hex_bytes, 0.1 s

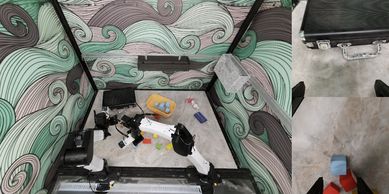R -81 809 296, -17 98 -14, -63 1 77, 45. L -282 809 497, -3 53 85, 100 -5 6, 93. Camera 886, 0 76 66, 100 0 0

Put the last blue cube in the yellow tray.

7FC8047FD80480680182E800800800800800800000
